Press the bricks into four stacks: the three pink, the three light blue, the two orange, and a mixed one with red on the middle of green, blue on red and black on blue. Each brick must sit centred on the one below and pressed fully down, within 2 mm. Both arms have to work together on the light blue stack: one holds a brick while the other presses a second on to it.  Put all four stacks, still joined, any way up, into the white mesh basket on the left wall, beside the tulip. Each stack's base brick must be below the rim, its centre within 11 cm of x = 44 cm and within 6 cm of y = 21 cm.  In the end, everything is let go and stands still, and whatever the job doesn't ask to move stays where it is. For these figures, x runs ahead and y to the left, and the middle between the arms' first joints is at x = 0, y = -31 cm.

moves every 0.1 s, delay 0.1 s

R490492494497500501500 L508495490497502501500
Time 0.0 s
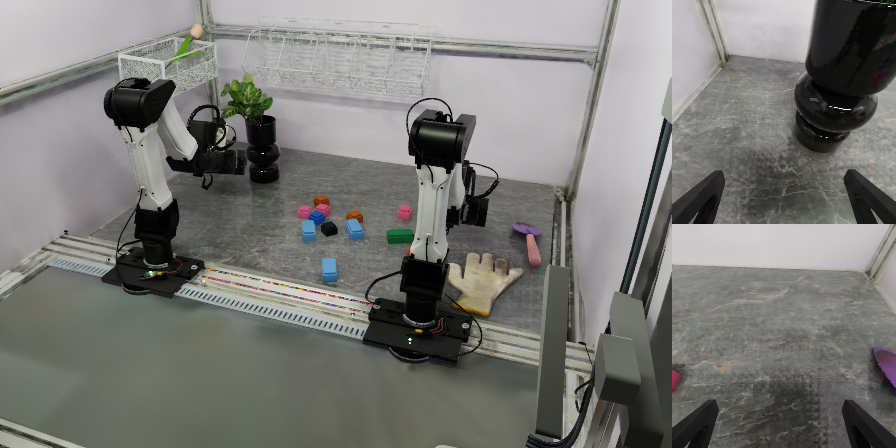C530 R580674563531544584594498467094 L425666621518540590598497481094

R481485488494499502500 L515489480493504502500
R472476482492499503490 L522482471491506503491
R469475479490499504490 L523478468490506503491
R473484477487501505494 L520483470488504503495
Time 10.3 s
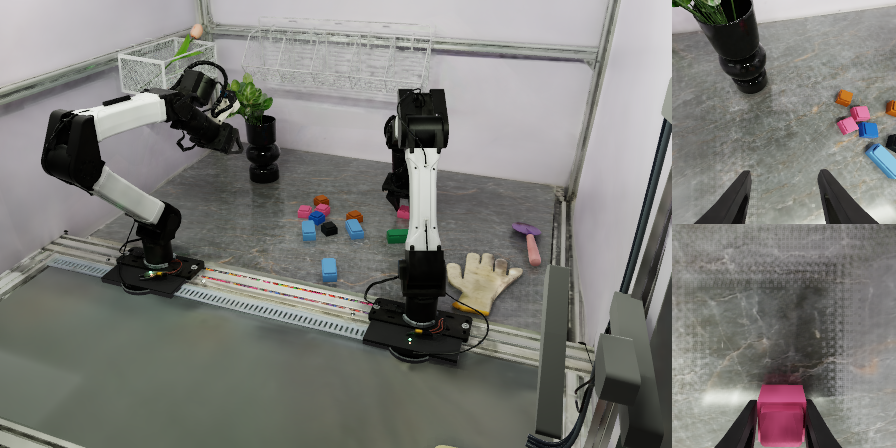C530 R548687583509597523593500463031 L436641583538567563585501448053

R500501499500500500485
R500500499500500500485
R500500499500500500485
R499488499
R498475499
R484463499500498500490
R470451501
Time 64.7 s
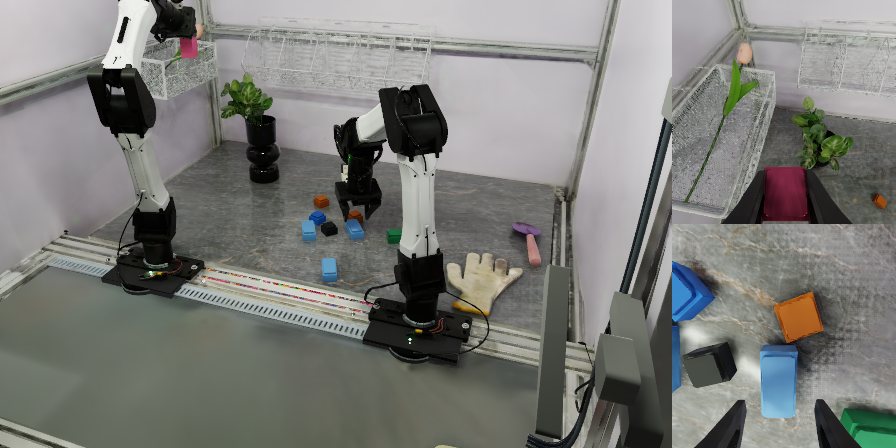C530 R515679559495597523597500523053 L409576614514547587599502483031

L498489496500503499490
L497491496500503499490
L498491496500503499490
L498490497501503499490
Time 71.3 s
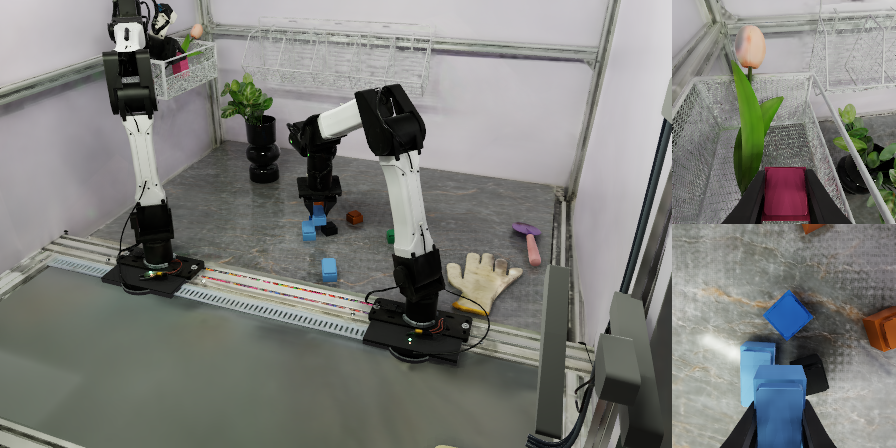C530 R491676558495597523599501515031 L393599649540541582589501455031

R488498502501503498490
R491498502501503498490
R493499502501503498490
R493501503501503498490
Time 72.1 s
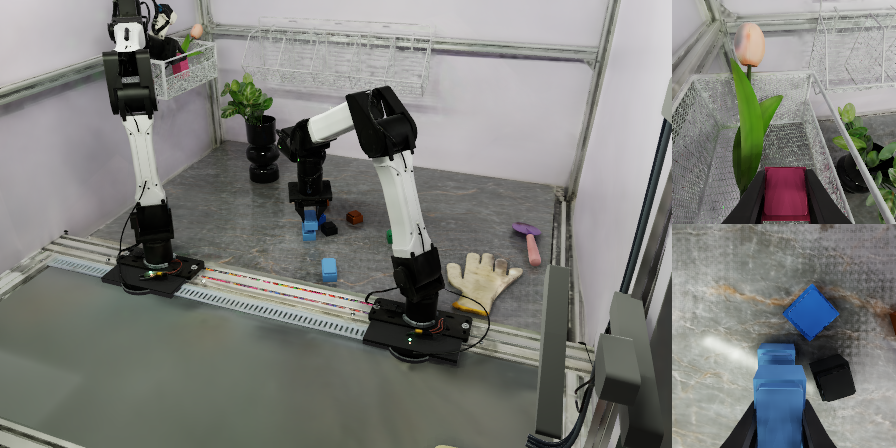C530 R486679557497598521599500511031 L393599649540541582589501455031

R497495506503501499490
R497495506503501499490
R497496506
R497496505
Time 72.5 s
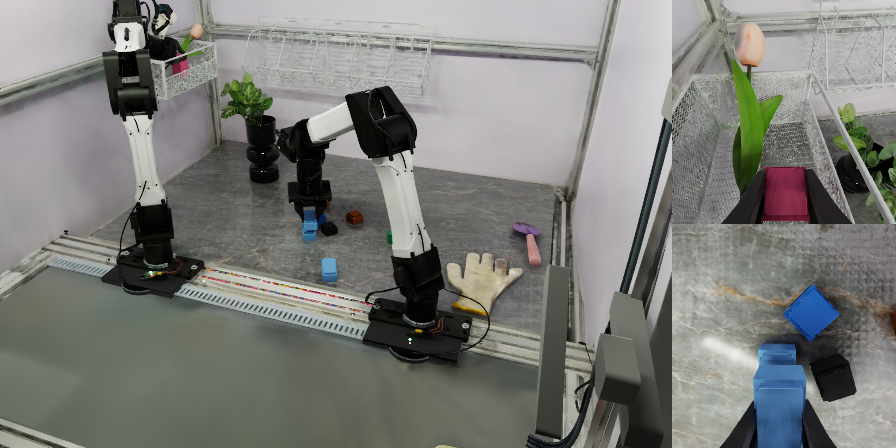C530 R486679557497597522599500511031 L393599649540541582589501455031

R498498503
hold
hold
hold
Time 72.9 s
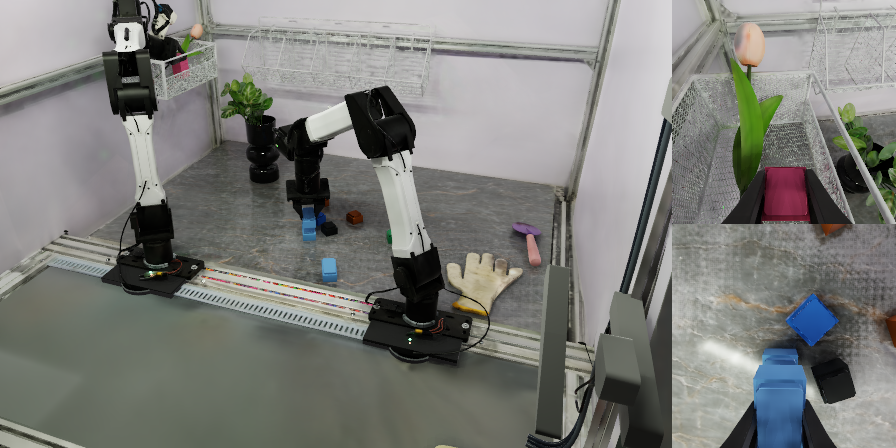C530 R485678559498597524599499510031 L393599649540541582589501455031

hold
hold
R500502499 L500500501500500500514
R500505498 L500500501500500500512
R500506498 L500494499500500500509
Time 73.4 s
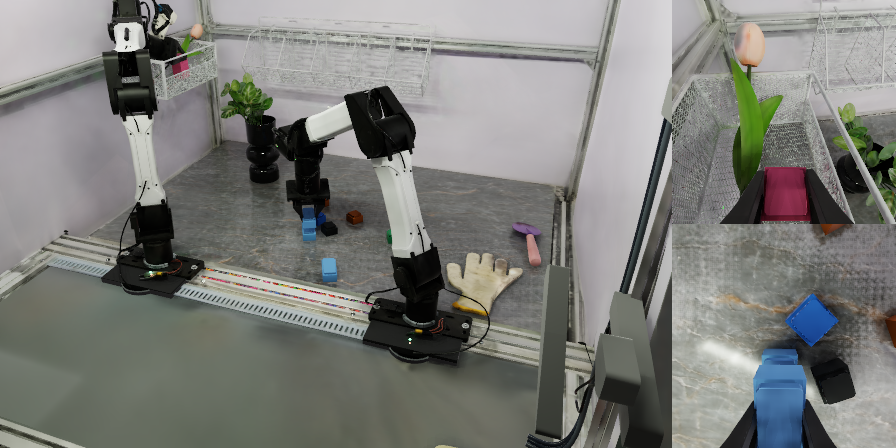C530 R485678559498597524599499510031 L393599649540541582589501455037

R500507498 L500487498
R501509498 L499475497501499499500
R502510497 L499470497501498498500
R503511496 L502474487498496497500
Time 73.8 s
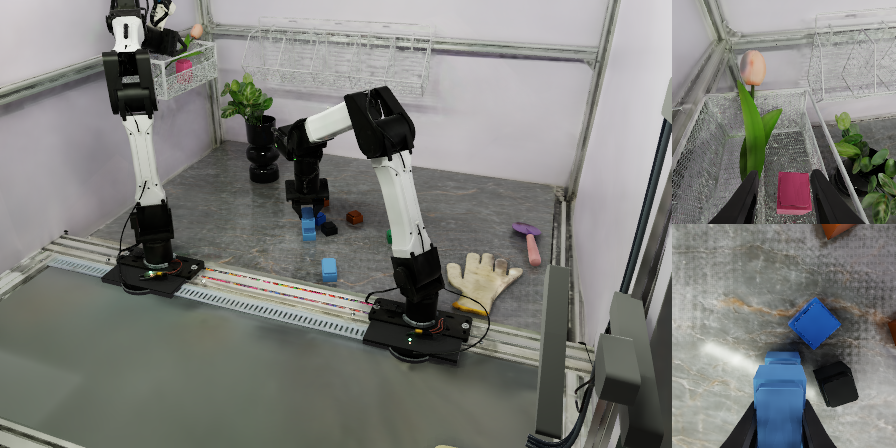C530 R484678559497597525599500510031 L393588648540537584589505456042

R503510496 L505481477495494497500
R503510496 L504490475493493497500
R503509496 L508493464492492498500
R503509496 L511492456493492500500
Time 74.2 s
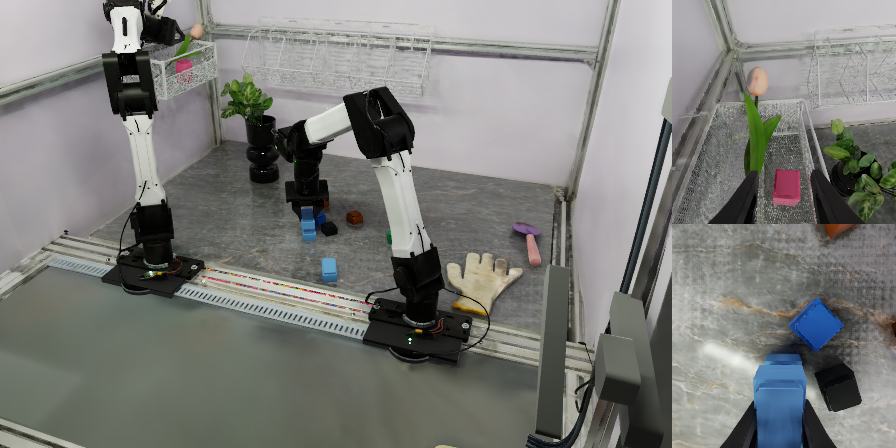C530 R484679559497597525599500510031 L394585644537539584591502459042

R503509495 L513495449493491501500
R503509495 L509501460493493500500
R504509495 L507508463491492500500
R504509495 L506514465489491500500
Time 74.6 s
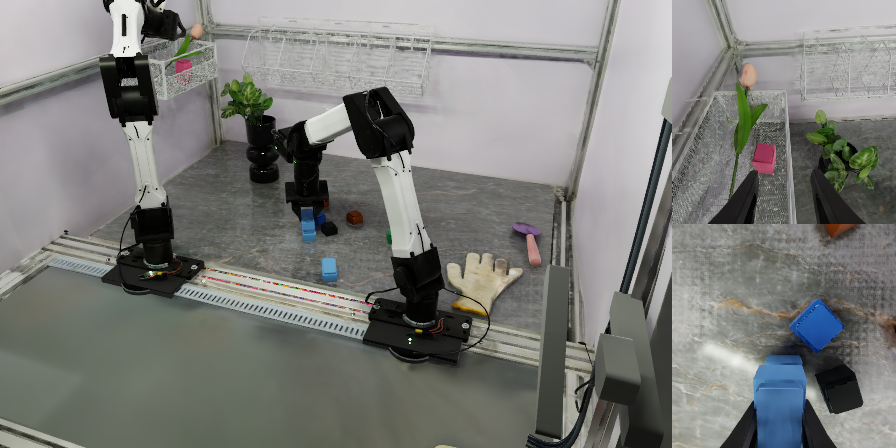C530 R484680559497597525599500510031 L398579630531541586593504465042

R504510495 L509518460487490500500
R503509495 L507514465490492500500
R503507496 L506511463491492500500
R502504498 L506514462490492500500
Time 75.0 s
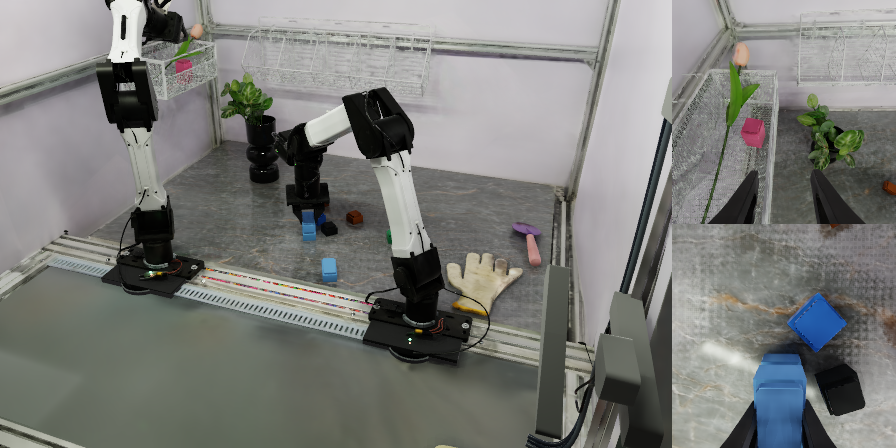C530 R485681559498597525599499510031 L402580619525548584595503470042

R502504498 L510518458489492500500
R502504497 L508517467490493499500
R502503497 L509521468491495500500
R501503498 L511527471491497500500
